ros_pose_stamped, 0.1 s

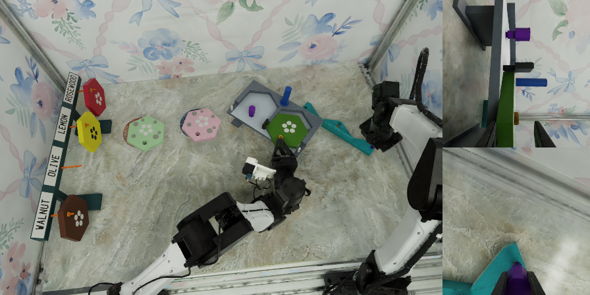R 392 -459 57, 12 -37 -92, -91 -40 4, 19. L 389 -141 96, 100 -6 -1, 1 0 100, 36. Camera 3 52 853, 47 -2 -88, -9 -100 -2
right_pose: {position: {x: 0.3918, y: -0.4588, z: 0.0566}, orientation: {x: 0.823, y: -0.532, z: 0.156, w: 0.124}}
right_gripper: {position: 0.0192}
left_pose: {position: {x: 0.3887, y: -0.1411, z: 0.0960}, orientation: {x: 0.515, y: 0.489, z: 0.483, w: 0.512}}
left_gripper: {position: 0.0361}

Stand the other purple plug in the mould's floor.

right_pose: {position: {x: 0.3967, y: -0.4600, z: 0.0701}, orientation: {x: 0.820, y: -0.533, z: 0.171, w: 0.122}}
right_gripper: {position: 0.0000}
left_pose: {position: {x: 0.3799, y: -0.1694, z: 0.0890}, orientation: {x: 0.538, y: 0.463, z: 0.453, w: 0.540}}
